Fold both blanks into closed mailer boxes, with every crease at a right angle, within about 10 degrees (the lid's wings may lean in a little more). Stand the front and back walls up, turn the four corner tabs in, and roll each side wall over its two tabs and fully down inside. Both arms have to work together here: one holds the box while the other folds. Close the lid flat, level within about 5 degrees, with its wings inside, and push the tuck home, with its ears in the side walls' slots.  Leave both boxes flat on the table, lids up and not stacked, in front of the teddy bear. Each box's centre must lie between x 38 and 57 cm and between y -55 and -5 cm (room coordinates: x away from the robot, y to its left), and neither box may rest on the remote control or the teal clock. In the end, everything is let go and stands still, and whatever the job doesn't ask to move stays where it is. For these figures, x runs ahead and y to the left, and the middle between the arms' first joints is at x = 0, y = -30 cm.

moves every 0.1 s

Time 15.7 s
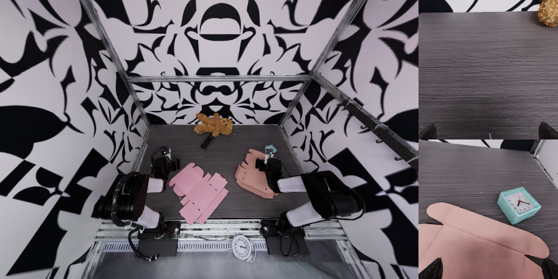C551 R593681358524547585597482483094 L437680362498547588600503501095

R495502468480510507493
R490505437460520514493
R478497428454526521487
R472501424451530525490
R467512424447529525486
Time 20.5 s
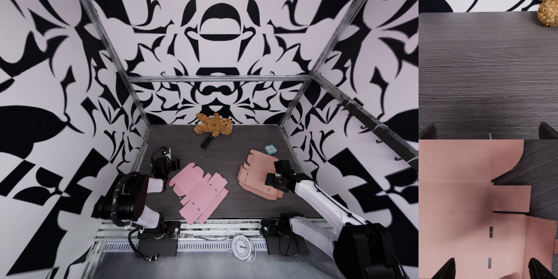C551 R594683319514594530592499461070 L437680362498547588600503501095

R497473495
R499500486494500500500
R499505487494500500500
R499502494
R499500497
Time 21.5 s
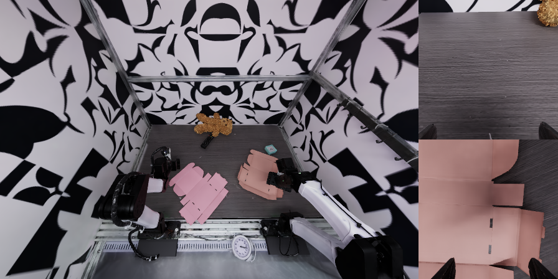C551 R593676317514594530592499461070 L437680362498547588600503501095

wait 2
R481498511496506496491
R462495521491513491491
R445490533488513487487
R444488538487513485491
R448485536489512483486
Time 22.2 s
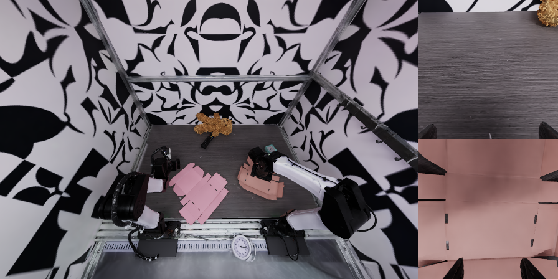C551 R574676327521596516591486462054 L437680362498547588600503501095

R451482534488510482491
R449496538488507480486
R448510542489504478490
R472528528494502484492
R497538512498501491500
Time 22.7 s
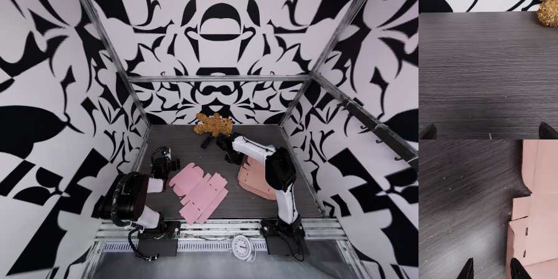C551 R544680348535593506587470460035 L437680362498547588600503501095

R525533490497501492495
R529527490498501493500
R522514497500501495467
R514502502502500496469
R508495506503500498488
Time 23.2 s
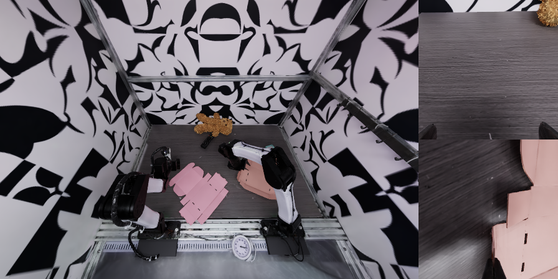C551 R550690343541591500584463461001 L437680362498547588600503501095

R506496507503500499500
R507496504
R507496504
R507496504
R507496503
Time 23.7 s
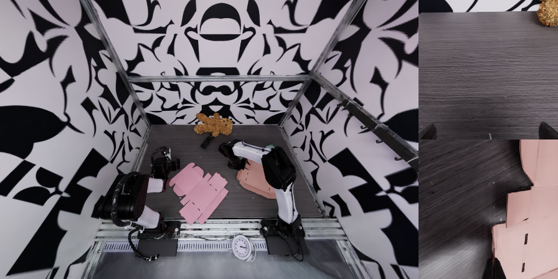C551 R551690344540591502584463460001 L437680362498547588600503501095

R505496502
R503497500
R502498499
R501498498
R501498498
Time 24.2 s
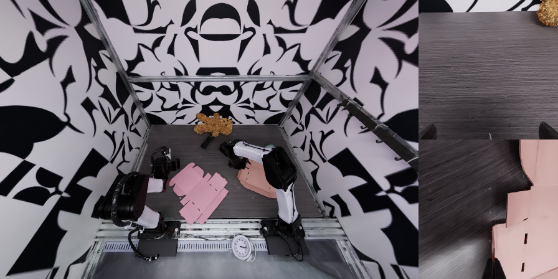C551 R551689345541591503584463460001 L437680362498547588600503501095

R501499498
R501499498
R500500498
hold
hold
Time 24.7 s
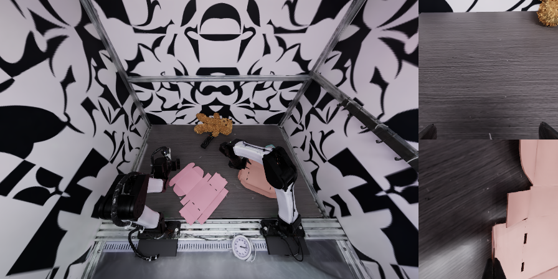C551 R552689345542591503584462460001 L437680362498547588600503501095

hold
R506501495501498501500
R513502491502496502500
R523501482502496502500
R528500481503496502500
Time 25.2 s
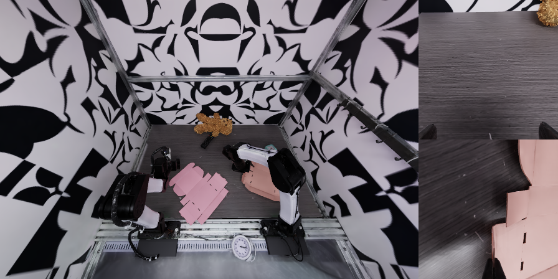C551 R558688338542591502585461464001 L437680362498547588600503501095

R529500481502497501500
R527501480
R515503490
R506504498
R498505506502500502522
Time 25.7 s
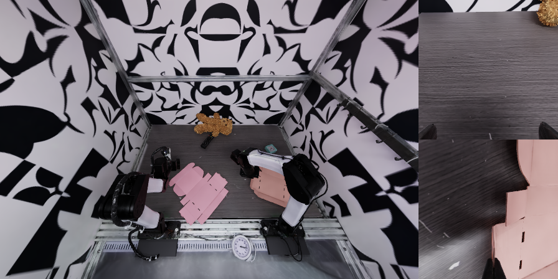C551 R567687330543590503585461466001 L437680362498547588600503501095

R498506506502500501522
R498505505501500501516
R499505504
R499505503
R499505502
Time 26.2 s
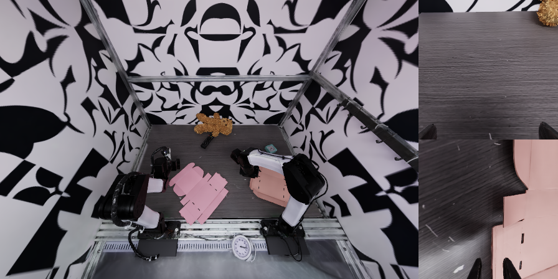C551 R566687332541591506586463465021 L437680362498547588600503501095

R491483503499501500508
R484461505499500500508
R485463505499500500505
R491476499
R500492489495501497500
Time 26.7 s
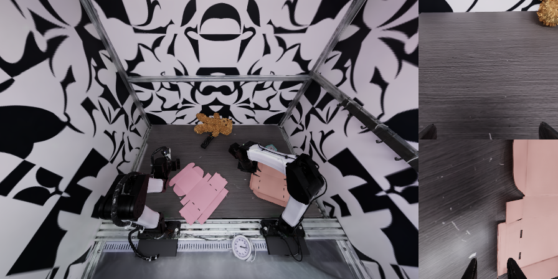C551 R562679336540591507587465465029 L437680362498547588600503501095

R501496489496501498500
R499497493
R497498497
R497498499
R497499500
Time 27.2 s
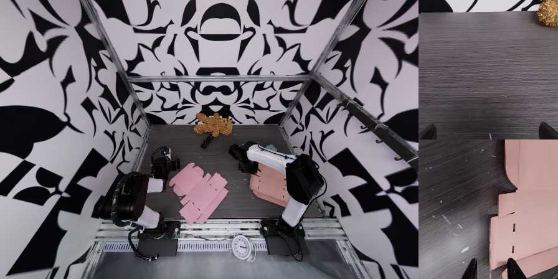C551 R563678334542590505585462465029 L437680362498547588600503501095

R497500500
R498501500
hold
hold
hold
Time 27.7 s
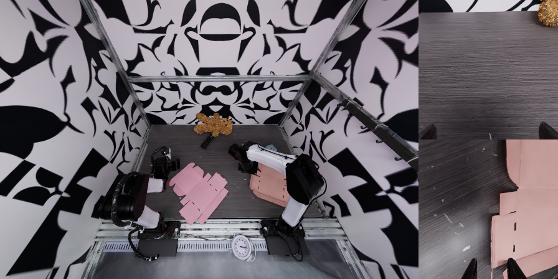C551 R562678334542591504586462465029 L437680362498547588600503501095

R482494498495489508500 L513507475486504497488
R465487495490478516500 L527514450472509494488
R451480496489471522500 L536501439471511492482
R447476496489468525500 L542493439473513491488
R439480495490463529500 L547501435471514490475
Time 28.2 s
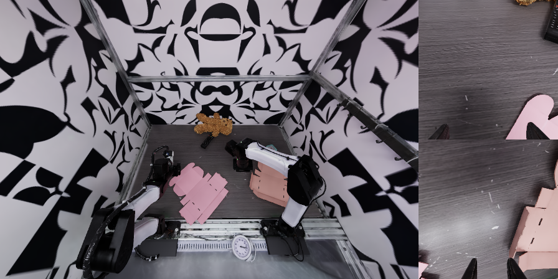C551 R550674334525597503596475486029 L446675349508560580600498492072

R432486494489458533500 L551505432470515489481
R427491492489455535500 L555507429470516488473
R424494493489455537500 L555506428470516488482
R424498494488455537505 L556502431471516487472
R425501492487455537505 L557499433473515487482
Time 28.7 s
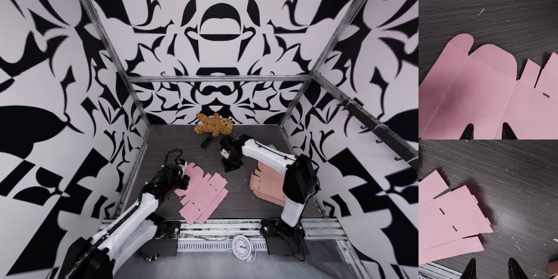C551 R527670332488599492593514534031 L468675325533578553594480471028

R429503497489459533500 L557497436476517488473
R431503502492464530500 L557495439479518490482
R452501501495475522500 L537493460485511493494
R473499496497484514500 L519493480491504495500
R490497493498491509500 L504494495495499497500
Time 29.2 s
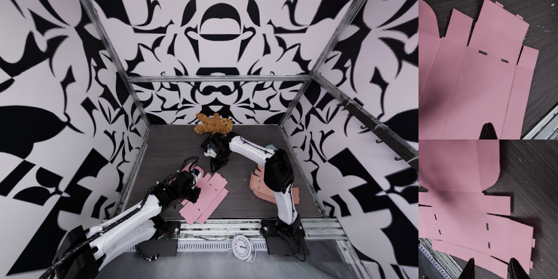C551 R506673333467590473567543561033 L487675305550582526583463457000

R494495496499495507500 L501494499497499498500
R494496498499496506500 L501494499
R495497499499497505500 L501494499
R496497500500498504500 L501494500
R497498501500499503500 L501495500
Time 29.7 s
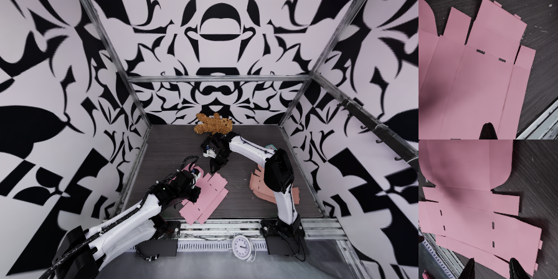C551 R505672332465589470562546563033 L487674305551582524582461459000

R498499502 L500498500
R498500502
R499500502
hold
hold
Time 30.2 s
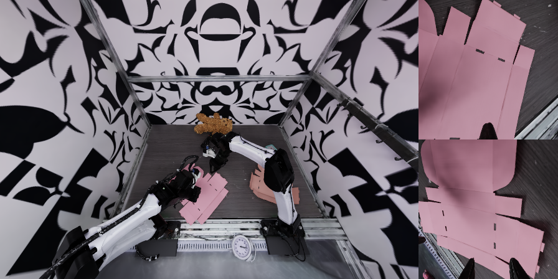C551 R505672332463588470561547564033 L487674304551582524582461459000

hold
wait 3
R483497509493502511506 L503504504501499499500
R466495519486505523506 L507508507503499498500
R457497530482507530507 L508514508503499498500
R457501535480508531505 L507521506
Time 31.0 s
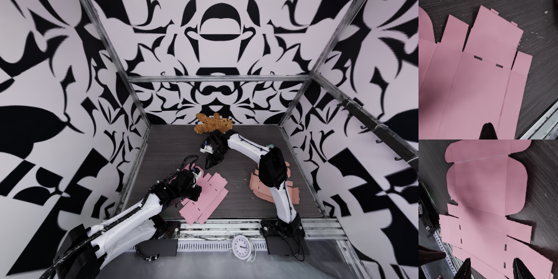C551 R496672339446576464553564556041 L489675306553581526582460459000

R459503537482508529507 L506523505502500500500
R458501539485507529505 L507521507503500499500
R470520526491504520500 L506528507504500498500
R482540513496502511500 L504537505504500498500
R493543500497501504500 L501538501502500500500
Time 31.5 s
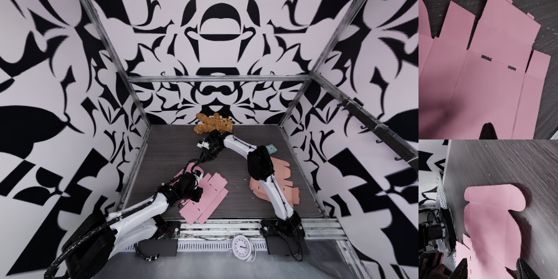C551 R485681351427556461539581544047 L489686307552581525582460459000

R497538495497500501500 L501530500
R498530495497500501500 L501523500502500500500
R499526495497500500500 L498525497500500501500
R499520494496500500500 L497521496
R500516494496500500500 L497514496
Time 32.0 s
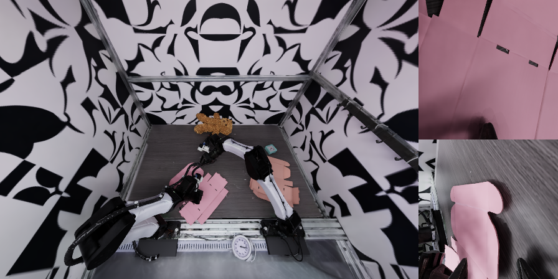C551 R485689351427556461540581543047 L489694307552582525582460460000

R500512494496500500500 L497510496
R500510494496500500500 L496510495
R500509495496500500500 L495510494
R500509495496500500500 L495510494
R500509495497500500500 L494510494499500503500
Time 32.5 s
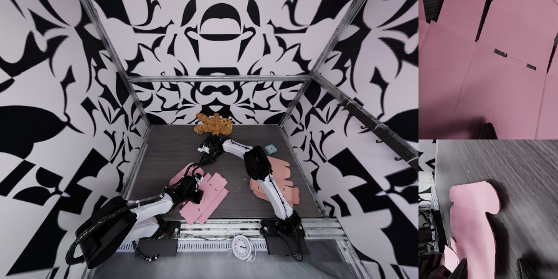C551 R485690350426555460539582541047 L490694308553580526582459459000

R500507496 L494509494498500503500
R501506497 L493509493498500504500
R502506498 L493509493497500504500
R502507498500500497500 L494509493497500504500
R502506498500500497500 L494509493497500504500
R499506498 L494509493497500504500
R497505497 L494509493497500504500
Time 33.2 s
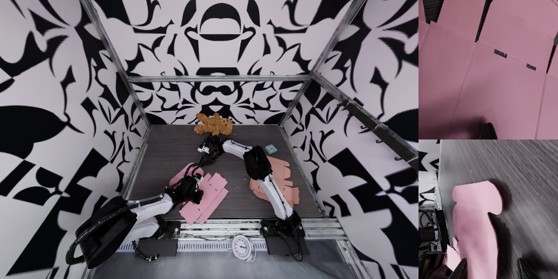C551 R485690350425553460537584540047 L490694308554580527581459459000

R492505493500501498500 L494509493497500504500
R487504489 L494509493497500504500
R483504487503501498500 L494509493497500504500
R480505486506501497500 L494509493497500504500
R488504487508504495489 L494509493497500504500
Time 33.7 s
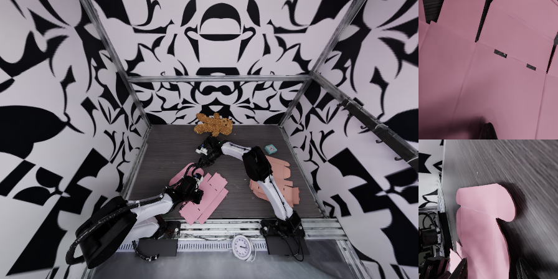C551 R481690346424551461536584540045 L490694308554580527581459459000

R498504491510506494489 L494509493497500504500
R502502497509506494460 L494509493497500504500
R502499504507505495464 L494509493497500504500
R498492508506503498482 L494509493497500504500
R496487512507503499500 L494509493497500504500
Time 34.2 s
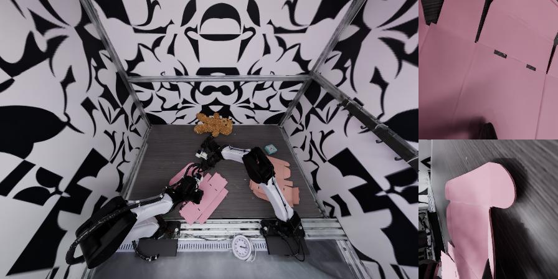C551 R481694342426556463541582541001 L490694308554580527581459459000

R497488512507504499500 L494509493497500504500
R497488512507504499500 L494509493497500504500
R497488512507504499500 L494509493497500503500
R497488512506504499500 L494509493497500503500
R497487512506504499500 L494509493497500503500
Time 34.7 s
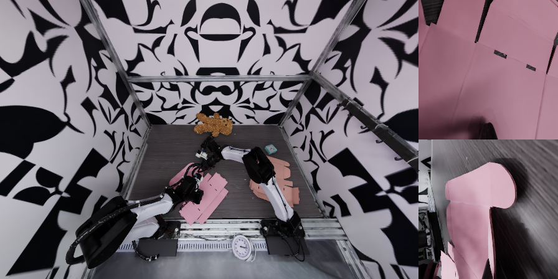C551 R481694342426556463541581541001 L490694308554580527581459459000

R497487512506504499500 L494509493497500504500
R497487512506504499500 L494509493497500504500
R497488512506504499500 L494509493497500504500
R497488512506504499500 L494509493497500504500
R497487512506504499500 L493509493497500504500
R497487512506504499500 L486491484493501508500
R497488512506504499500 L479473476488501512500
R500486524508510500500 L485455488492501508500
R505484535508517501500 L499440508500501501500
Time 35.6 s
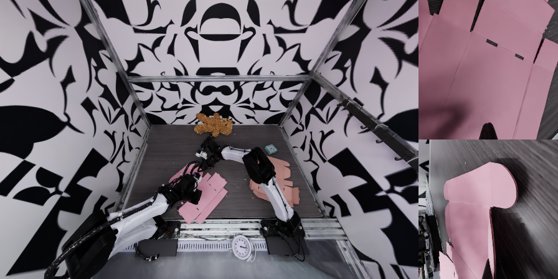C551 R481694343425558467544580541001 L488685305550584523583461461000

R515484544507523502500 L502458520502500499500
R522483551506527503500 L500476524503499498500
R530483556506530503500 L498489525502499499500
R534482556506532503500 L499491526502500498500
R535482550505532503500 L502486530503500496500
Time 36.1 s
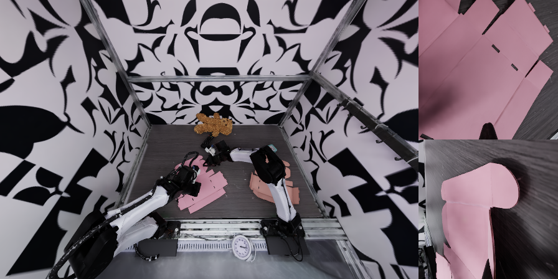C551 R490694353420560491556578528001 L486681312547585524586463464000

R535482545505531504500 L504482533504500495500
R533483539505529504500 L505482533505500495500
R532484535505528503500 L505482533506500495500
R528486526504523502500 L504483530506500495500
R525488520503518501500 L504483527505499496500
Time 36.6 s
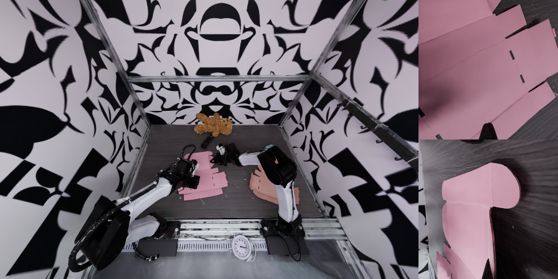C551 R503694361422560519562578507001 L484681321545586525588463469000

R518488517503512501500 L506483521505500496500
R512488515503508501500 L507483516506501496500
R507488513503505501500 L506484513505502496500
R506488512504503501500 L506484512505502496500
R506488511504502501500 L506484512505502496500
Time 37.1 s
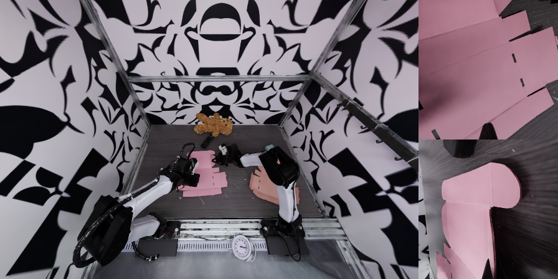C551 R505694362424561524563578503001 L484680323545585526588463469000

R506488511504502501500 L507484511505502496500
R504489509503502502500 L506486509504501496500
R501489506503500502500 L504491506503501497500
R496490502503498502500 L502495503
R494490500503497503500 L501497502
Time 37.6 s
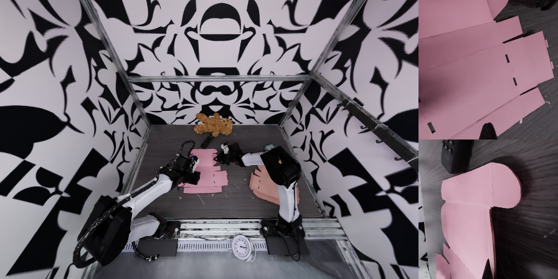C551 R508694365426561528564577500001 L485678326548583527586461467000

R494491500502497502500 L501497501
R494492499502497502500 L500498501
R495493499502497502500 L500498501
R495495500502498502500
R497496500
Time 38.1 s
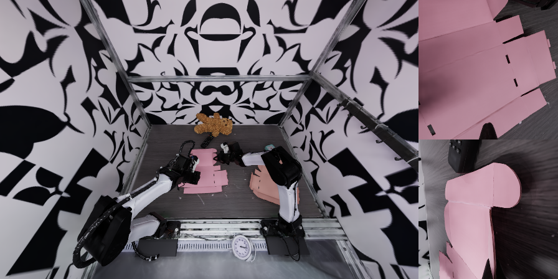C551 R508692365425560528563577502001 L485677326549583528586461467000

R497497501
R498497502
R498498502
R499499501
R499499501
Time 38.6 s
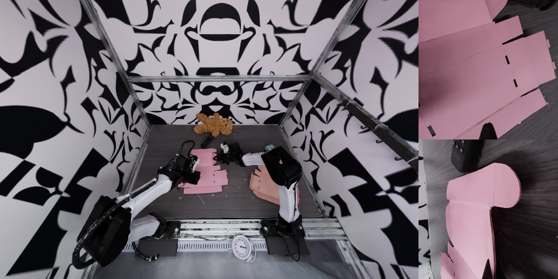C551 R507691365424559528562578503001 L485677326549582528586460467000

hold
hold
hold
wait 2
L501512515503505499500
L502523531507510498500
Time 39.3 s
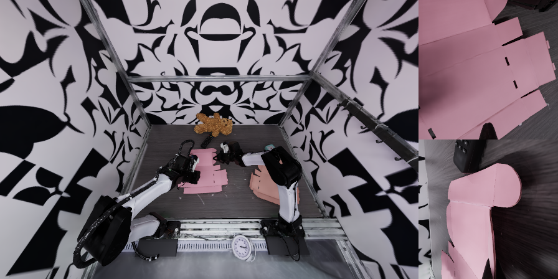C551 R507691365424559528562578504001 L485678328550582529585460465000

L501535528505508498500
L502539515502505499500
L505531503502503499500
L503531495
L499534489496502501500
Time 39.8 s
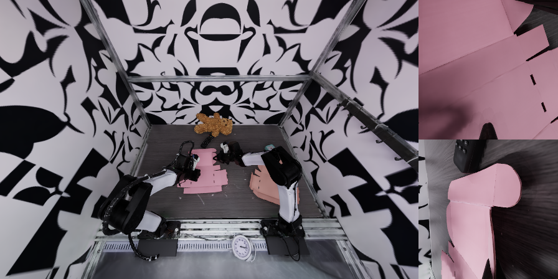C551 R507691365424559528562578504001 L485689335551580530584461461000

L498536485494502502500
L498529485494502502500
L498521486495501501500
L498515487496501501500
L498516486495501501500
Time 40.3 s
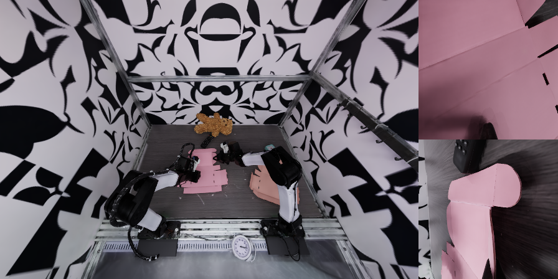C551 R507691365424559528562578504001 L485693335551581530584461461000

L498516485495501501500
L498516485494501501500
L497515485494501502500
L497514486494501502500
L496512486494501502500
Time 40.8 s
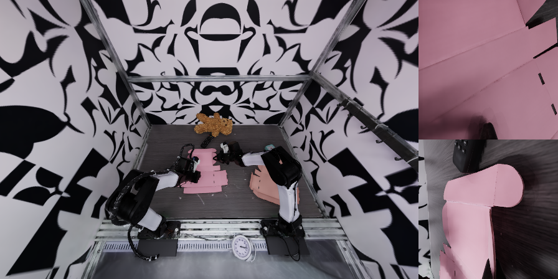C551 R507691365424559528562578504001 L485694335552580531583461460000

L496511487494500502500
L495511487493500503500
L495511487493500503500
R505502507498503494500 L495511487493500503500
R510503514496507488500 L495511487493500503500
R511499510497506483500 L495511487493500503500
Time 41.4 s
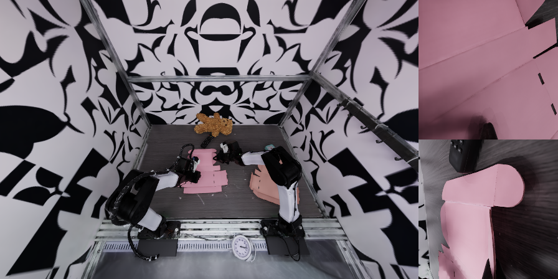C551 R507692365427563527566576501001 L485694335553579531583461460000

R512494505499505479500 L495512487493500503500
R513490498501505475500 L495511487493500503500
R515486494501505472500 L495511487494500503500
R516485490502503468500 L494511488494500503500
R517486487502502465500 L493511489494499504500
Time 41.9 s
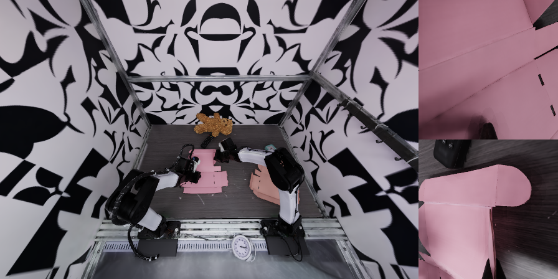C551 R508688363449581529584554499001 L486694335554579530582459460000

R519489483501501461500 L493511489494499504500
R522492480499501457500 L493511489494499504500
R524493480498500451500 L493511489494499504500
R526497483497499445500 L493511489494499504500
R508501497500499452500 L493512488494499504500
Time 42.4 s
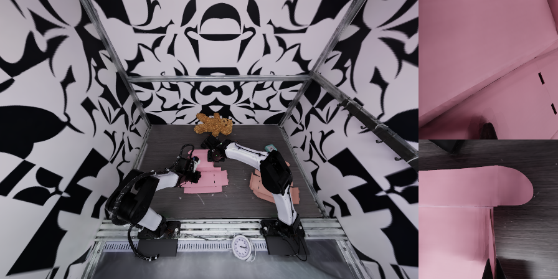C551 R506682359485594531599515502001 L486694335554579530582459460000

R491501505503498462500 L492512488494499504500
R494501503503499475500 L492512488494499505500
R500501500502501486500 L493512487493500504500
R506500496500503493500 L494512487493500504500
R506500497500503496500 L495512487494500504500
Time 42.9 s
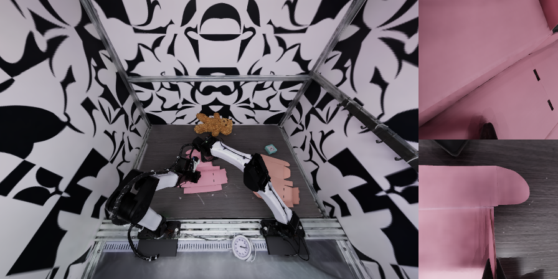C551 R503682360512593533599485506001 L485694335554579530582459460000

R505500498500503496500 L494512487494500504500
R505500498500503496500 L494512487494500504500
R505500499500502496500 L494512487494500504500
R504500499500502497500 L494512488494500504500
R503500500 L494512488494500505500
